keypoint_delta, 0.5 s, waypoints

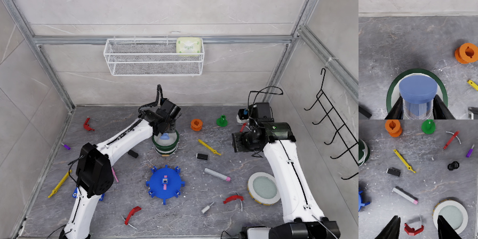R 237 643 430, -5 89 45, 99 0 11, 50. L -64 739 599, 1 78 62, 100 0 -2, 36. Camera 885, 0 76 65, 100 0 0

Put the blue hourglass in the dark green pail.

R500500500504500501495500500 L498544501496500500505500500
